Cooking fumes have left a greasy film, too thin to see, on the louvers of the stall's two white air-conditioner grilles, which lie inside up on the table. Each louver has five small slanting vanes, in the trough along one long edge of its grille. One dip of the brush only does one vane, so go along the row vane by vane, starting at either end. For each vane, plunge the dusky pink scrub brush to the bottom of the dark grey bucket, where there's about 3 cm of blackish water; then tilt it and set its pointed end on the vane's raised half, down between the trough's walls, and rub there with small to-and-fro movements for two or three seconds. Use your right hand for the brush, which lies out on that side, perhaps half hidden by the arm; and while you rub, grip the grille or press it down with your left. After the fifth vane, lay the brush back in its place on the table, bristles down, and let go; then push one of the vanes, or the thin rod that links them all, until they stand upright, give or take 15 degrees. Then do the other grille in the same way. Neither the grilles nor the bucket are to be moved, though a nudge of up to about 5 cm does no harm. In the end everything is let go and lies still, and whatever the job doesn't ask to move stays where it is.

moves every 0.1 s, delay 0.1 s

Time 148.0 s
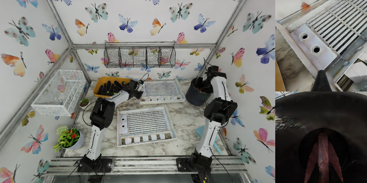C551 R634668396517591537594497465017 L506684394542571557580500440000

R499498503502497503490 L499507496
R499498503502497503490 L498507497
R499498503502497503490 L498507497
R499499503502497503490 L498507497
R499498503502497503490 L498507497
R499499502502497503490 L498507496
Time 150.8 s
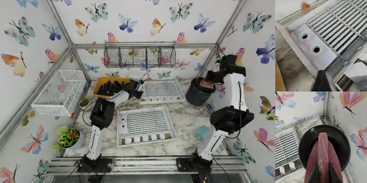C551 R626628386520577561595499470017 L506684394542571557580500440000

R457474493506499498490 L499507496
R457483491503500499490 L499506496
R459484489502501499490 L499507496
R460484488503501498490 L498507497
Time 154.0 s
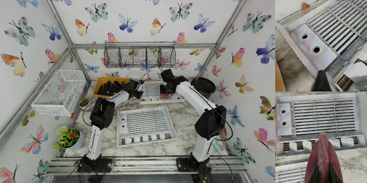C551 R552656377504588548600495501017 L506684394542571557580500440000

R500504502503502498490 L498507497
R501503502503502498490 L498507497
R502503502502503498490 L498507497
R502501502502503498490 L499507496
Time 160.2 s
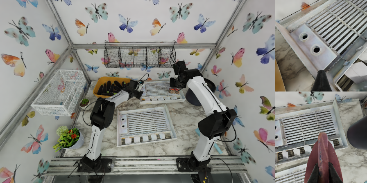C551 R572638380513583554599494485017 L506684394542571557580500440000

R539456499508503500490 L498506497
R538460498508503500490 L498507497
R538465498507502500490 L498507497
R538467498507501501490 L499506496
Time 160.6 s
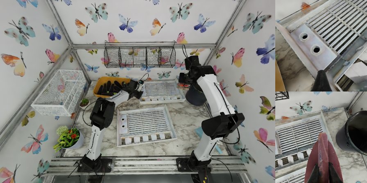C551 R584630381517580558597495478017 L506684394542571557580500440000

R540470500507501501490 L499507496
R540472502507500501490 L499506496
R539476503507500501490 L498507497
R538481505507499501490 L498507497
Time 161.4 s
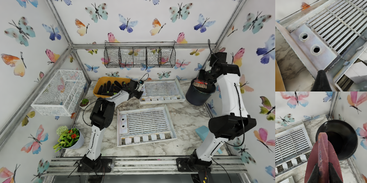C551 R615623381524576560594497466017 L506684394542571557580500440000

R537502521506497501490 L498507497
R535510523504497502490 L498507497
R528520523501496503490 L498507497
R522526524499495503490 L498506497
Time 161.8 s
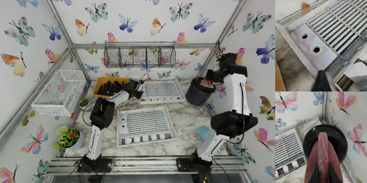C551 R628628384525577559593498463017 L506684394542571557580500440000

R513531524497495504490 L499507496
R507533522496495504490 L499506497
R504535521495495504490 L499506496
R502537517494496505490 L498507497
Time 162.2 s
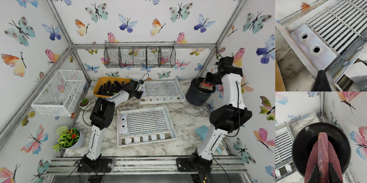C551 R632639389523581554593498464017 L506684394542571557580500440000

R502539516494496505490 L498507497
R502541513493496505490 L498506497
R501542512493496505490 L498507497
R501541512494497505490 L498507496
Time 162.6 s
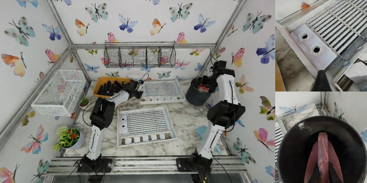C551 R633654393519587545594498465017 L506684394542571557580500440000

R501537510495497505490 L499507496
R501527509497497504490 L499506496
R500517508499497503490 L498507496
R501509508500497503490 L498507497
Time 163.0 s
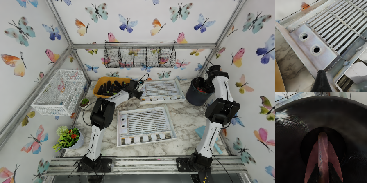C551 R633665394517591538594497465017 L506684394542571557580500440000

R501509509501497503490 L498507497
R501513508500497503490 L498506496
R499515504499497503490 L498507496
R499516504498497504490 L499506496
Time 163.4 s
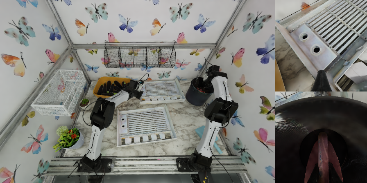C551 R634666395517591539594498465017 L506684394542571557580500440000

R499516504498497504490 L499507496
R499515504498497503490 L498507497
R499511502499497503490 L498506497
R498511501499497503490 L498507496
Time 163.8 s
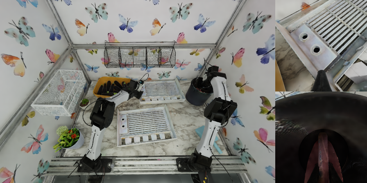C551 R634668396517591538594498465017 L506684394542571557580500440000

R498506500499497503490 L499507496
R498500499500497503490 L498507496
R497500499500497503490 L498506497
R497500499500497503490 L498507497
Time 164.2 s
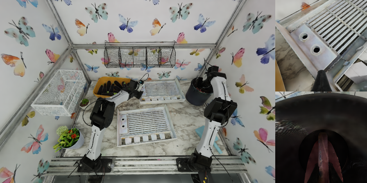C551 R634668396517591539594498465017 L506684394542571557580500440000

R497500499500497503490 L499507496
R497501499500497503490 L499507496
R497500499500497503490 L498507496
R498500499500497503490 L498507497
R497500499500498502490 L498506497
R497500499 L498507496
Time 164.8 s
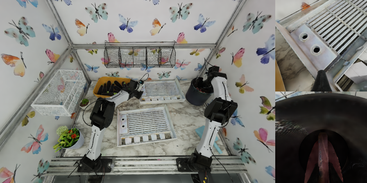C551 R635668396515591539594499467017 L506684394542571557580500440000

R496500499 L498507496
R497500499 L499507496
R498500499 L499507496
R498500498 L498506497
R499500498 L498507497
R498493497 L498506497
R498485495502500500490 L499507496
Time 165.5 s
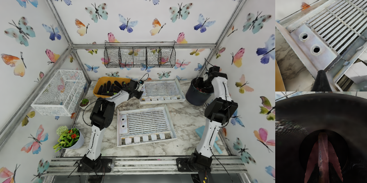C551 R634668396514591540594500467017 L506684394542571557580500440000

R497465492505500498490 L498507496
R497447489508501496490 L499507496
R498425487513501494490 L498507497
R498411487517501492490 L498507496
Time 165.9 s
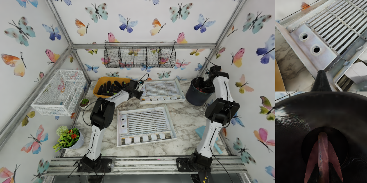C551 R633660393513590542595501468017 L506684394542571557580500440000

R496408486520501492490 L498507497
R495413485520501491490 L499506496
R488428486517500492490 L499506496
R482438491515500493490 L498506497
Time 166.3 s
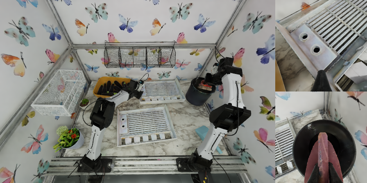C551 R630634386518581556595501468017 L506684394542571557580500440000

R472453496512499494490 L498507497
R466464498509499494490 L498507497
R463475497506500495490 L499507496
R463480497504501496490 L499507496
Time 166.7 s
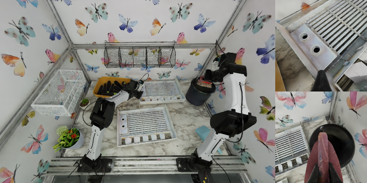C551 R617625384516577562597500475017 L506684394542571557580500440000

R465483496503502496490 L498507496
R466486495502502496490 L498507497
R465489495502502497490 L498507497
R466490494502502497490 L499507496
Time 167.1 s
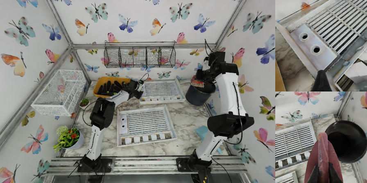C551 R602624382513579561598499480017 L506684394542571557580500440000

R467497496501502497490 L499506496
R469503497501501496490 L498506497
R471508498500501496490 L498506497
R474513500501501496490 L498507497
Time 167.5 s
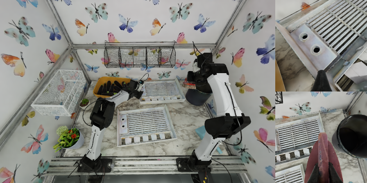C551 R588629379510582556599497486017 L506684394542571557580500440000

R477514504502500497490 L499506496
R479517505503500497490 L498506496
R479516508504500497490 L499507496
R478516510505499497490 L498507497
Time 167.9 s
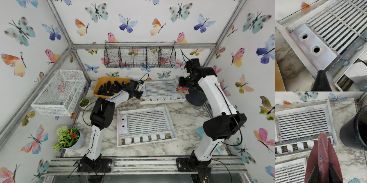C551 R579640376508587549600495493017 L506684394542571557580500440000

R477515511505498497490 L498507497
R480515511505499497490 L498506497
R483513512505500497490 L499506496
R487512512505501498490 L499506496
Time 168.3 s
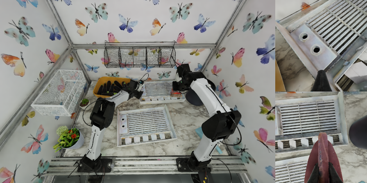C551 R570648375505589546600495500017 L506684394542571557580500440000

R493511513506502498490 L498507496
R497512513506503497490 L498507497
R500511512505503497490 L498506497
R500506512506503497490 L498507496
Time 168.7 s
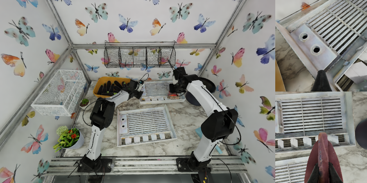C551 R568653375504589545600495501017 L506684394542571557580500440000

R500504513506503498490 L499506496
R500504512506503498490 L499507496
R501503511506503497490 L499507496
R501503511506503497490 L498506497
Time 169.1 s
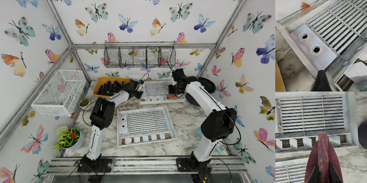C551 R567657376504589545600495502017 L506684394542571557580500440000

R501503510505503497490 L498506497
R502500511506503498490 L498507497
R503498511506504498490 L498507497
R503497510506504497490 L498507496
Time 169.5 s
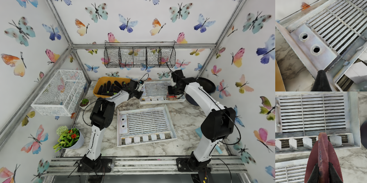C551 R566658376503589546600495502017 L506684394542571557580500440000

R503496510505504497490 L498507496
R503495509505504497490 L499507496
R504495509505504497490 L499507496
R503496509505503498490 L498507497
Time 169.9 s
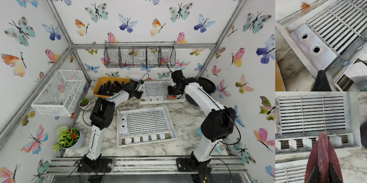C551 R566658377505588547600494501017 L506684394542571557580500440000

R502497507504502498490 L498507497
R502498504 L498506497
R501500501 L499506496
L498507496
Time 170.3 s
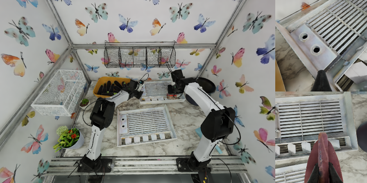C551 R567657379507586550600493499017 L506684394542571557580500440000

R500502499 L498507496
R500502499 L498507497
L499507496
L499507496
L498507496
L498507497
R499504500 L498507497
R500507500 L498507496
R500509500 L498506497
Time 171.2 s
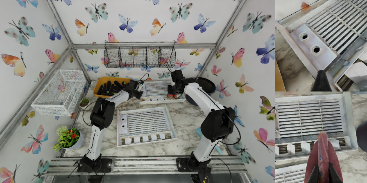C551 R567658378508586550600492498017 L506684394542571557580500440000

R500509500 L498507496
R499506501 L499507496
R499505502 L499507496
R501504500 L498507496
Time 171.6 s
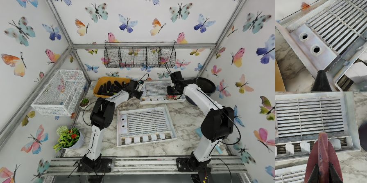C551 R567661378507586550600492499017 L506684394542571557580500440000

R501503499 L498507497
R503505504 L498507497
R504508508 L498506497
R506506502 L498506496
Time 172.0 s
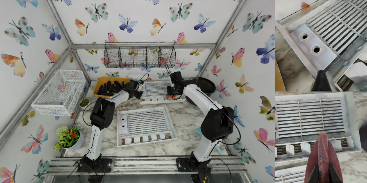C551 R567661379507586551600493499017 L506684394542571557580500440000

R506504495 L499507496
R509502488 L499507496
R511501482 L498506496
R508502489497500500490 L498506497
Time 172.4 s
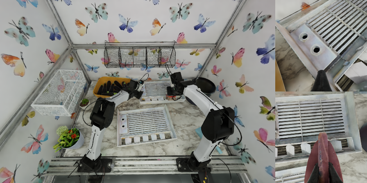C551 R567661378506585553600494499017 L506684394542571557580500440000

R505504498496500499490 L498506497
R502505507496500499490 L498507496
R500506513496500499490 L499507496
R503505505496500499490 L499506496
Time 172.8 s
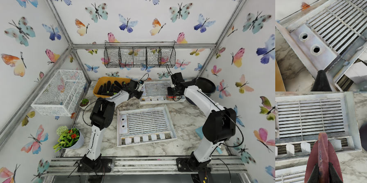C551 R567661379506585552600494499017 L506684394542571557580500440000

R506503494497500499490 L498506496
R510501484497500499490 L498507497
R512500478497500499490 L498507497
R509501486496500499490 L498507496
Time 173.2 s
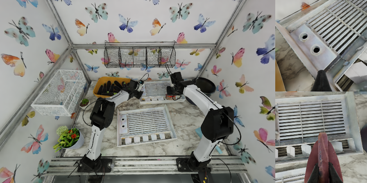C551 R567661379506585553600494499017 L506684394542571557580500440000

R506503496495500498490 L498506497
R502505507496500498490 L498506496
R500506513496500498490 L498507496
R503505505497500499490 L499506496
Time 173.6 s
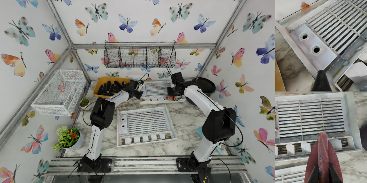C551 R567661379506585552600494499017 L506684394542571557580500440000

R507503494 L499507496
R510501484497500499490 L498507497
R512499478497500499490 L498506497
R509501486496500498490 L498507497
